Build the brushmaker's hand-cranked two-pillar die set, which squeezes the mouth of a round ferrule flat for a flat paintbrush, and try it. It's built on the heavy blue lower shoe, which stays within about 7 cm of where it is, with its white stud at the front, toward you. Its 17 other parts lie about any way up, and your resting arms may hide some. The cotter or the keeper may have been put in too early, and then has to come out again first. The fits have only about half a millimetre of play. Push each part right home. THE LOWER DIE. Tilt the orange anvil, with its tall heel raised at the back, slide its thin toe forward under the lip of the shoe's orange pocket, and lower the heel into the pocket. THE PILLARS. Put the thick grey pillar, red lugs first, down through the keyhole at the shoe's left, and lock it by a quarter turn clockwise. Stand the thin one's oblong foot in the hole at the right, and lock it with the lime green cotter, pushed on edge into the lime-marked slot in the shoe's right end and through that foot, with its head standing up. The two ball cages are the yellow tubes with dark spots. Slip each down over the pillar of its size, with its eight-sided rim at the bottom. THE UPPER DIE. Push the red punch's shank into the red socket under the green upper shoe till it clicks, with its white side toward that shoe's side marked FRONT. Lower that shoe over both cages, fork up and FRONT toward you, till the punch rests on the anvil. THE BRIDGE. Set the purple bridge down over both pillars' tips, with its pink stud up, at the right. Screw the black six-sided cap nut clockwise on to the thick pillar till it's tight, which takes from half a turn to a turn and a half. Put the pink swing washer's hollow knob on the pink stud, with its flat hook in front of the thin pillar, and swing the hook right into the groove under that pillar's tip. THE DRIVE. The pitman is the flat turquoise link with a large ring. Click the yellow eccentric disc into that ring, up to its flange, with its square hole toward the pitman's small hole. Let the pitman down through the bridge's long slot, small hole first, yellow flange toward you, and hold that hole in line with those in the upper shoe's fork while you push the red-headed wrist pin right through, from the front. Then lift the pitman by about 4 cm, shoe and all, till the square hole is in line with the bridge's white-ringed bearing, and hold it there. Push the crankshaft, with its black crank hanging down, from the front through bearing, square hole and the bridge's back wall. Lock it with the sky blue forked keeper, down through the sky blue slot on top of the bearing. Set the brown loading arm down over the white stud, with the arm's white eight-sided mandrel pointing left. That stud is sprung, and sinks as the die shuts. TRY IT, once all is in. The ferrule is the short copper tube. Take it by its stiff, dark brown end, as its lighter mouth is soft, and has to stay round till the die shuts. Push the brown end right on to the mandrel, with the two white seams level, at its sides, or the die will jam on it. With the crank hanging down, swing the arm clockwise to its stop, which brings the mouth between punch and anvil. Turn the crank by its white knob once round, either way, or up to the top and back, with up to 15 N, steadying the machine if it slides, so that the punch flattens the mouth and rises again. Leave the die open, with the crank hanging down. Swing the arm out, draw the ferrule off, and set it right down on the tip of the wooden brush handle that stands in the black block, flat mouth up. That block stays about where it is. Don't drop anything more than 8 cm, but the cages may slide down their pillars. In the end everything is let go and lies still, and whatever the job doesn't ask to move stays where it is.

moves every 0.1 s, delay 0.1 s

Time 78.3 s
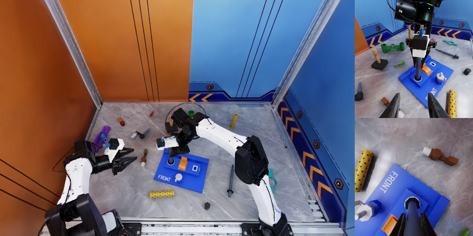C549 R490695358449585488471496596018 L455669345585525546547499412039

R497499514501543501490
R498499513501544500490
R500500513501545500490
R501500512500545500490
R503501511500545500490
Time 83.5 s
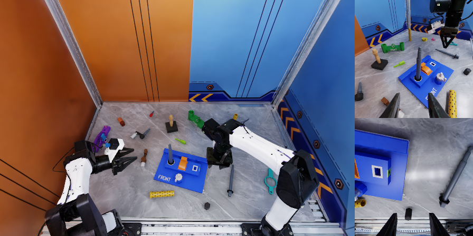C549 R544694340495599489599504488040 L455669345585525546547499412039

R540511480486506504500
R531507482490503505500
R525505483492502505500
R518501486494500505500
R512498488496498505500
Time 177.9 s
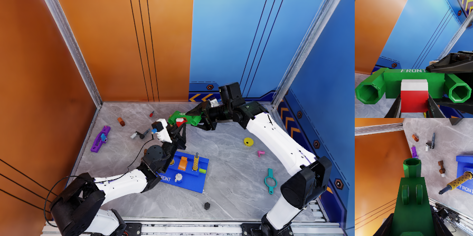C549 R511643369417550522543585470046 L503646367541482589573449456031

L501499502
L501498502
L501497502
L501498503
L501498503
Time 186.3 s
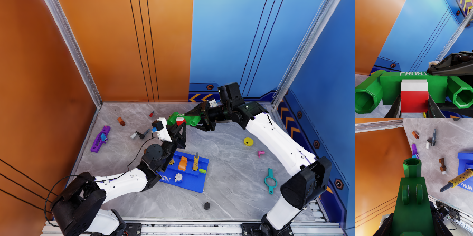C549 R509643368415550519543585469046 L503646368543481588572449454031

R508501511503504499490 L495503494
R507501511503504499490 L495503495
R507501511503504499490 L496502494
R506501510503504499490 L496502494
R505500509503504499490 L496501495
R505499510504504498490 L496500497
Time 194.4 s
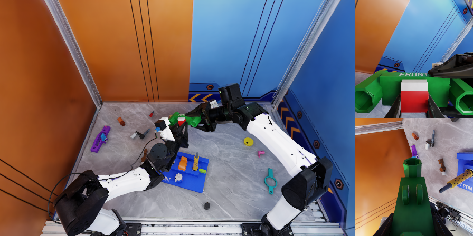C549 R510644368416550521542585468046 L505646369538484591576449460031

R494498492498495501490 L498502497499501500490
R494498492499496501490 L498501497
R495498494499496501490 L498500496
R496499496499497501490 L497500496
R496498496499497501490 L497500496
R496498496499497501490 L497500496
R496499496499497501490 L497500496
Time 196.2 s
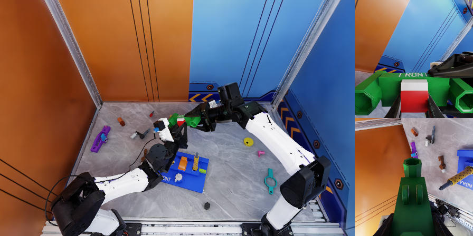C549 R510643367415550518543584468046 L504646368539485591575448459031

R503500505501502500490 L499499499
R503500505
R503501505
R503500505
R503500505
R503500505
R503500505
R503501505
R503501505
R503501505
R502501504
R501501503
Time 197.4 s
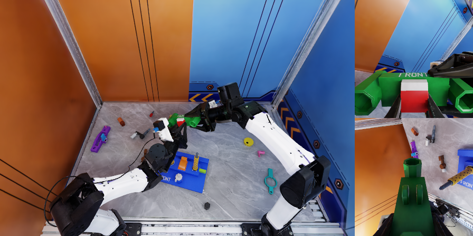C549 R509643367415550517543585468046 L504646368539486591575448459031

R501500503
R501500503
R501499502
R501499502
R501499502
R501499502
R501499502
hold
R501499502
R501499502
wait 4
L500500500500500500524
L500501500500500500524
L500501500500500500521
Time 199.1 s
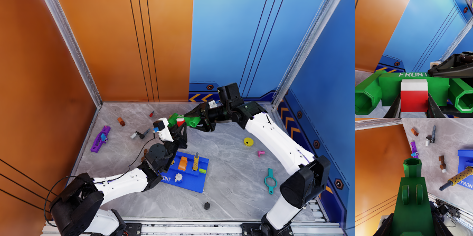C549 R510644368416550519543585469046 L504646368539486591575448459043

R498499495 L499502501
R497501490497496501490 L496504495499499500500
R498502489496496500490 L493505489
R502499489495496500490 L490509480498498502500
R506496489494496499490 L488513476497498503500
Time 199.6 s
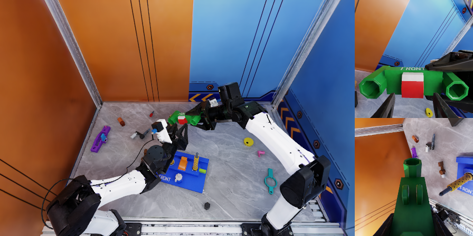C549 R510644370417551522543585469046 L502646365540485591575448459053

R512498490494497499490 L492505479496498506500
R517502492494497498490 L494498485495497510500
R520513490492497497490 L497477489496497514500
R520516488492497497490 L498462491498498517500
R524521484491497497490 L495443491501498520500
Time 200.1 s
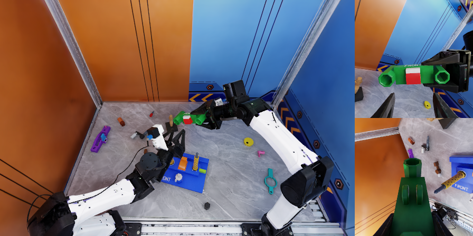C549 R516644371419554522545582464046 L500640356542487590577453457053

R528526480489497497490 L492439490503499524500
R538533474487498497490 L489441489504499528500
R544536470486498498490 L487445488504500531500
R548541464486498499490 L486456488503501534500
R547543461487498500490 L487464489502503536500
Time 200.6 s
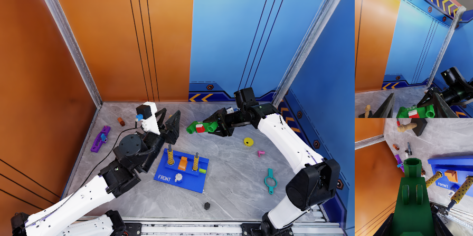C549 R532657368423561519547574451046 L494606349544483588584473453053

R540545462494496498490 L493483494498505539500
R533544465501493496490 L500498497493508542500
R520541475515486492490 L516527511484512543500
R512539486527481488490 L527551523475514543500
R500529499534478485490 L535580536467514539500
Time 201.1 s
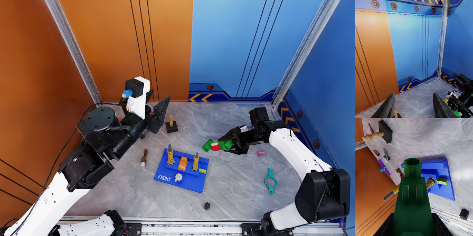C549 R548677359429568517553568450046 L489587346552496585585507448053

R493520508538477484490 L535593539462513533500
R483507516540477484490 L526592533463510525500
R479501519540478485490 L517579525467508518500
R474492522541479485490 L509561517474505511500
R471486524543480486490 L506552516478503508500
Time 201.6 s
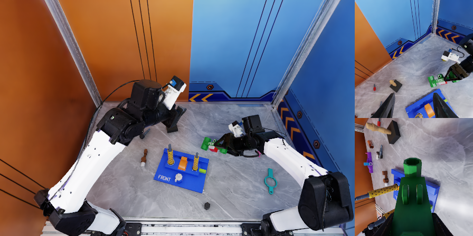C549 R545684363437571531574567497046 L501617363554549569574512434053

R466477524545481486490 L504546513482502506500
R463472523546483487490 L503541512485501504500
R460465520547485489490 L502536510488501503500
R459461518547486490490 L501535509490500503500
R461459512545489492490 L501537509491500503500
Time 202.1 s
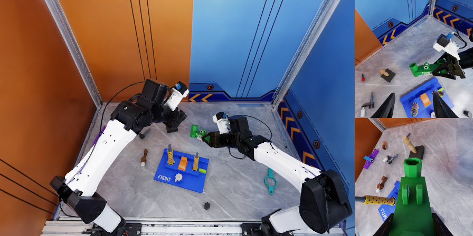C549 R533678371439561550579546540046 L502630367552562558572505430053

R462458508543490494490 L502538510492499503500
R467462503538493496490 L502536510494499502500
R470465500534494497490 L502533510496499501500
R475473497528496499490 L500530508497499501500
R478480495524496500490 L499524505498499500500
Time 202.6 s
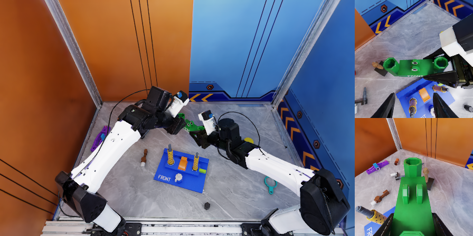C549 R517665373434536566573513567046 L502644368550570551571501430053

R484495494515497499490 L499512504
R488507494509497498490 L499502503500499499500
R492510496505498498490 L499495503
R495510497502499498490 L499495503
R496507497 L498495503
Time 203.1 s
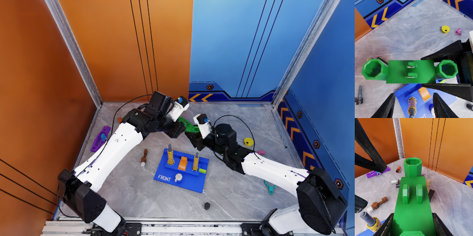C549 R512663372432526569572502570046 L502650368549572549571499429053

R495504497 L498495503
R495504497 L499495503
R495504496 L500495502
R496505497 L500496501
R498505498 L500498501
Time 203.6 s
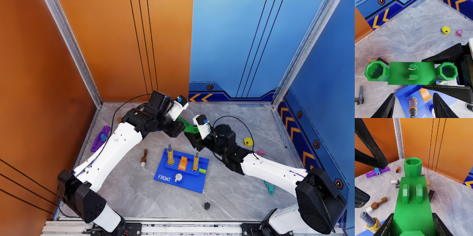C549 R512663372432526569572501570046 L502649369549571550571500430053

R499503499
hold
hold
hold
L503502504501500499485
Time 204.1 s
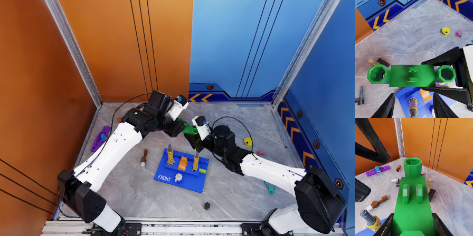C549 R511665371432526569571500570046 L502649369549571550571500430053

L506503509501500498485
L510509514501500498492
L513518517
L515525517
L514529515497500501500
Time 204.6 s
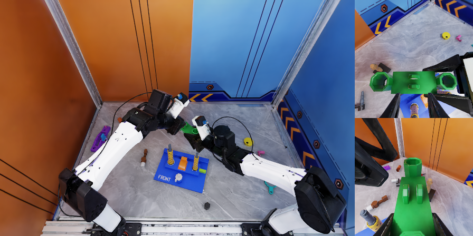C549 R511665371432526569571500570046 L504648372551568552571500430039

L513529512496500501500
L512529510496500502500
L511530508496500502500
L509530506496500503500
L507526503496500503500
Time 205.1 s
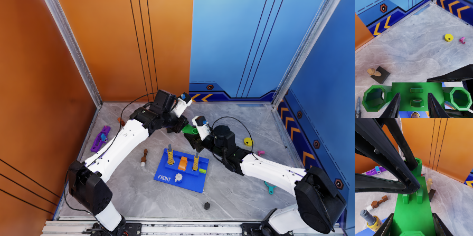C549 R511665371432526569571500570046 L507653377551568553572500430039

L506523501496500503500
L504521500496500503500
L503520500496500503500
L503521500496500503500
L503521500496500503500
L503519499496500503500
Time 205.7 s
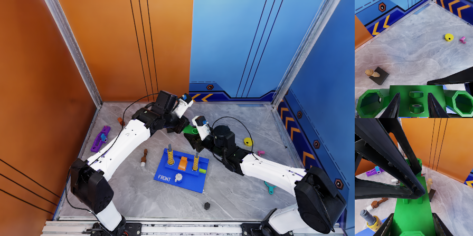C549 R511665371432526569571500570046 L508655377551568552571499430039

L501513499497500502500
L500505500
hold
hold
hold
L499499500500499500461
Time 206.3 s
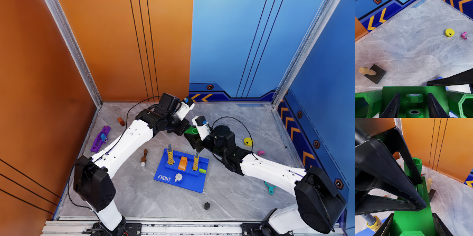C549 R511665371432526569571500570046 L509659377550571549571498430039

L499499500500499500461
L499499500500499500479
L499499500500499500479
L499499500500499500479
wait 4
R500500500500500500524
R500500500500500500523
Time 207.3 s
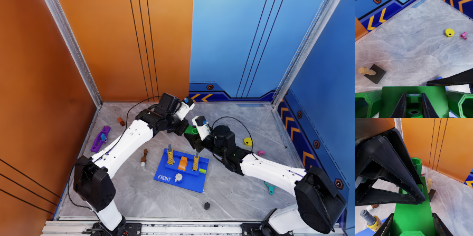C549 R511665371432526569571500570046 L509659377551571549571498430022

R500500500500500500521
R500503500 L501498499
R505503494 L503498499501503499490
R510503489498500498500 L503498499501503499490
R517501482498500498500 L503498499501503499490
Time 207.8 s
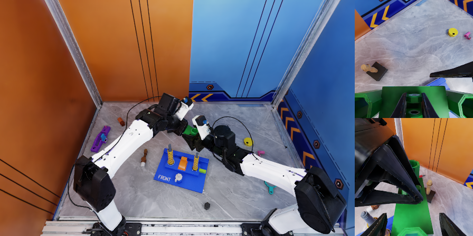C549 R511663371432525569571500570067 L508659378548572550573499432022

R522502478497500498500 L503497499
R521505481497500497500 L502497500
R518508486496500497500 L502497500
R511513493496500496500 L501497500
R507518496495500496500 L501498501
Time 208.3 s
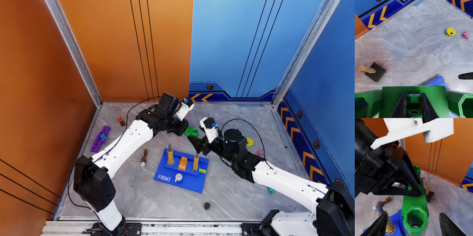C549 R517657364431521569571500570067 L508660377549572549572498430022

R505520499495500496500 L500498501
R505519500495500496500 L500497501
R505517500496500496500 L500498501
R505517500496501496500
R504515500496500497500
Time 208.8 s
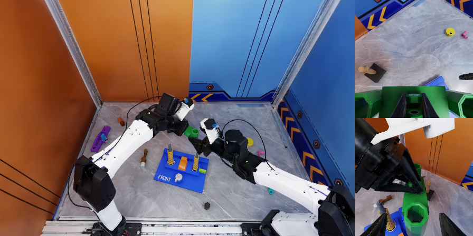C549 R518658363431522569571500571067 L509659377550571549571498430022

R502510500497500498500
R501505500
R500502500
hold
hold
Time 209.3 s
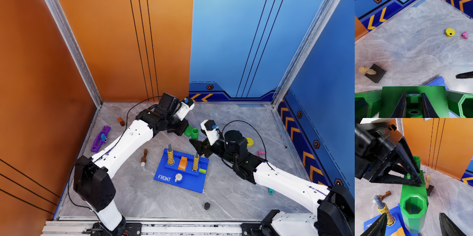C549 R519661363432526568571501570067 L509659377550571549571498430021

hold
R503502496500499499500 L499500499500499500490
R508504492499498498500 L498501499499498501490
R518506485499495496500 L496498497498494502490
R526503479499492496500 L493494495497489502490
R536506474500486495500 L491490486495480503490
R540513470499482494500 L489485478495472503490
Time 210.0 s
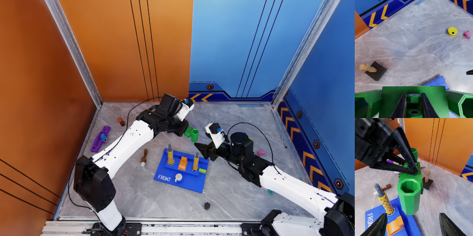C549 R526664360431530566569499573067 L508660376547573550574498433021

R542519467498479495500 L488477468499466501490
R539521464498476497500 L484473463502461500490
R534515464499477501500 L482475464505463498490
R529510465500478504500 L481481469506467497490
R522503468502481507500 L483499481504476498490
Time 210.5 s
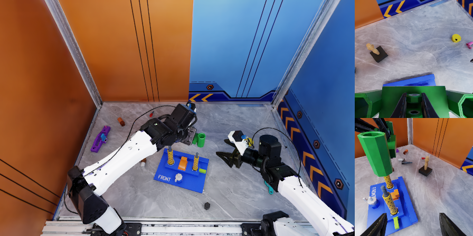C549 R547670353423533555558498582067 L511652361532572562590497457021

R518498471503484508500 L485515489502483500490
R513497478503488507500 L486523496500489503490
R510496485502493506500 L489521500500492504490
R504497489501494504500 L492509503502494502490
R500499491500495503500 L495500503503495500490
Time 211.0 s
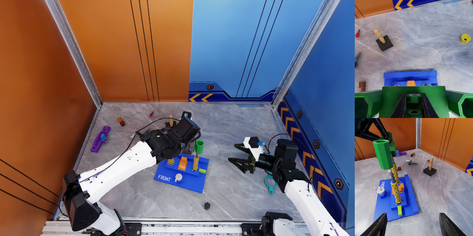C549 R556670347417526549550499586067 L508658356523573565595498469021

R497498492500496502500 L495497503503496500490
R497499494499497501500 L495495503503496500490
R497500495 L494496502503496501490
R498499496 L494497502502496501490
R498499497 L494498502502497501490
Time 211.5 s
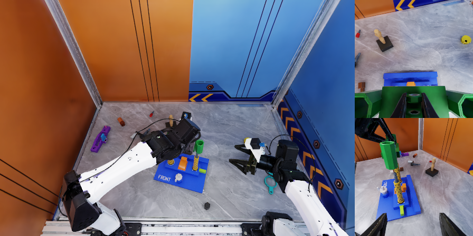C549 R556670346415525547548500588067 L508658356523572566595497470021

R499498498 L495499501
R499498499 L497500500
R500498500
R500498501
R500498501
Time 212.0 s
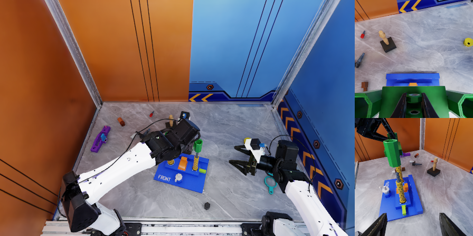C549 R556670345414525545547501588067 L506657357520571568596498473021

R500498501
R500498501
R501498501
R501498501
R500498501
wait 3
L501506501
L503510502500500499490
L503516502
L504516503
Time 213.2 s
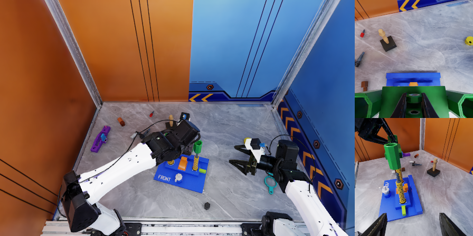C549 R556670345414525545547501588067 L506660356520571567596499473021

L504514503501500497490
L504510503502500496490
L504506503502500496490
L504503503502500497490
L503501503502500497490
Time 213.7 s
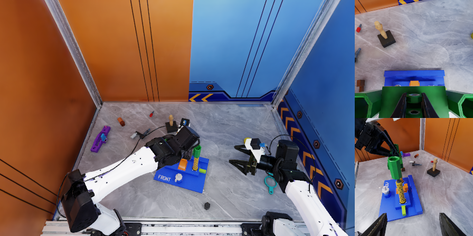C549 R556670345414525545547501588067 L506668356519572566596500473021

L502502502501500497490
L501505501
L501505501501500499490
L501502501
L502499501
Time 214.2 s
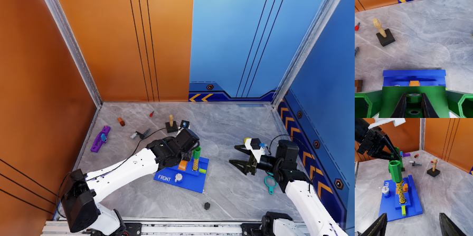C549 R556670345414525545547500588067 L506671356519572566596500473021

L502497502
L502496502
L501496501
L501496501
L501497501
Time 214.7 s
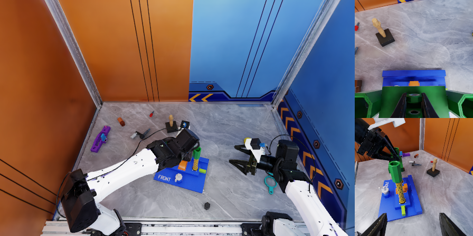C549 R556670345414525546547500588067 L506671356519572567596500472021

L501498501
hold
hold
hold
hold
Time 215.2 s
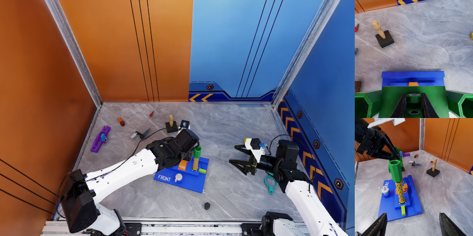C549 R556670345415525546547500588067 L506670357520571567596499472021

L500501500
L500502500
L500503500
L500503500
L500503500
L500502500
L500502500
L500502501
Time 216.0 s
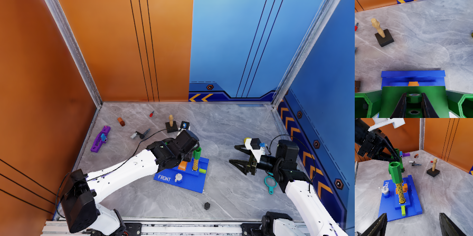C549 R556670345415525546547500588067 L506671356520571567596499472021

L500502501
L500502501
L500502501
L500502501
L500503501
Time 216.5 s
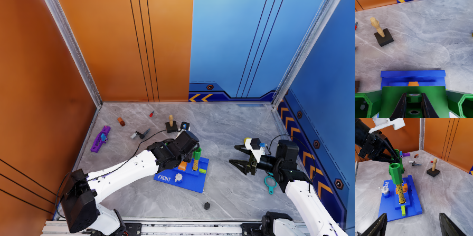C549 R556670345415525546547500588067 L506672356520571567596499472021

L500503501
L500503501
L500503501500499499490
L500504501
L500505501
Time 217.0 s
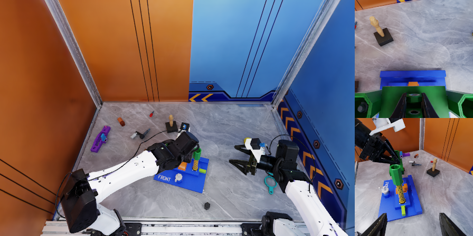C549 R556670345415525546547500588068 L506674356520571567596499472021

L501506501
L501508501
L501509501
L500510500
L500510500
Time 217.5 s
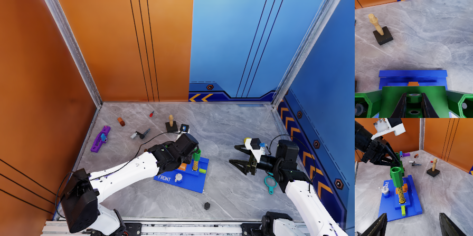C549 R556670345415525546547500588068 L506676356520571568596499473021

L500507500
L500504500
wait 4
L501504501
L502507501
L503509502500500499490
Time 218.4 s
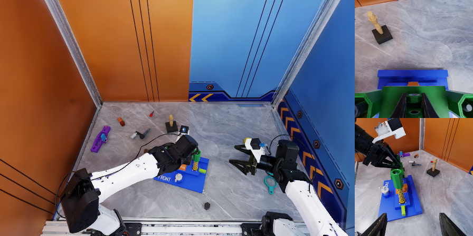C549 R556670345415525546547500588068 L506678356520571568596498473021

L504511503501500498490
L504511503
L504510503
L504509503
L504510503
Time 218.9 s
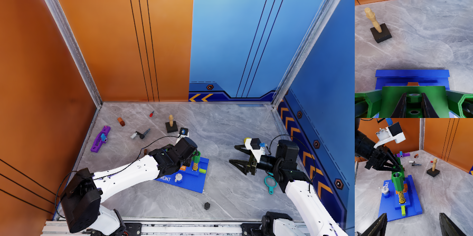C549 R556670345415525546547500588068 L506681356521570568596498473021

L504512503
L504512503
L504512503
L504513503
L505514503
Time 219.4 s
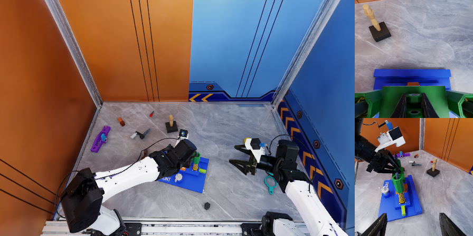C549 R556670345415525546547500588068 L506684356521569569596497473021

L505515503
L505514503
L504514503
L504512503
L505514503
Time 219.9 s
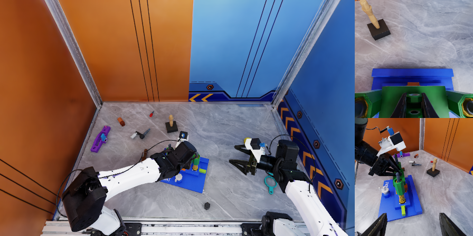C549 R556670345415525546547500588068 L506687357521569569596497473021

L505517502
L505520502
L500500500500500500490
hold
hold
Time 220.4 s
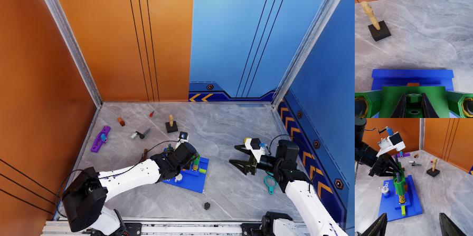C549 R556670345415525546547500588068 L506687357521568570596497474022

hold
L499501498496501502490
L498500496493502505490
L499500497494502504490
L501502499496501503490
L500509498496501503490
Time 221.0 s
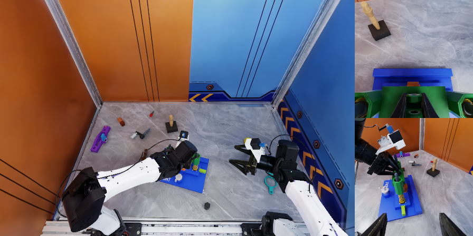C549 R556670345415525546547500588068 L506685356521570569596498473021

L499512497496501503490
L499514497496501503490
L499516496495502504490
L499516497495501504490
L499517497495501504490
L499515496495501503490
L500513495496501503490
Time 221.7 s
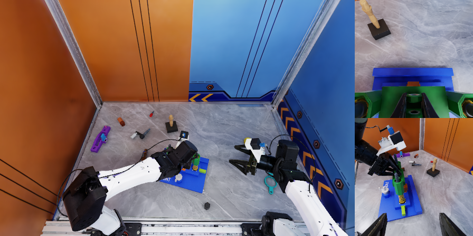C549 R556670345415525546547500588068 L506686356520570568596499473021

L499512494496501503490
L497512494496501503490
L495512495496501503490
L494513495496501503490
L494512497496501503490
L494512497496502503490
L495512498496502503490
L496512499496501503490
L497511498496501504490
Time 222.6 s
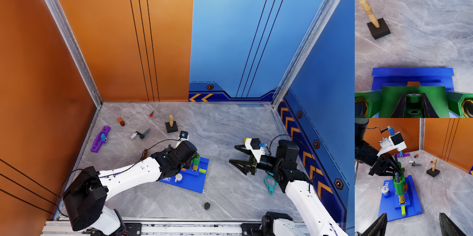C549 R556670345415525546547500588068 L506687357520571568596498473021

L497511498497501504490
L498511496497501504490
L499511495497501504490
L498511495496501504490
L497511496497501504490
L497511496497501504490
L497511496497501504490
L497511496497501504490
L497511496497501504490
L497510496497501504490
L497510496497501504490
L497509496497501503490
L497509497497501503490
L497508497497501502490
L498507497497500502490
L498507497497501502490
L498507497497500502490
